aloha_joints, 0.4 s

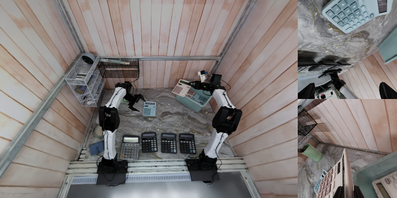R joints -14 116 105 -25 -55 1, 546 -299 269, 65 68 -33, 49 -71 -51, 13. L joints -10 126 119 -82 44 -56, 401 112 170, -11 -68 -73, 73 -55 40, 86. Camera -120 66 893, 63 -2 -78, -3 -100 0
[-0.180, 2.195, 2.074, -1.429, 0.768, -0.979, 0.99, -0.239, 2.027, 1.828, -0.428, -0.960, 0.023, 0.15]

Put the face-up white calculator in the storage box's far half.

[-0.180, 2.195, 2.074, -1.429, 0.768, -0.979, 1.00, -0.383, 2.320, 2.278, -0.557, -0.988, -0.051, 0.00]
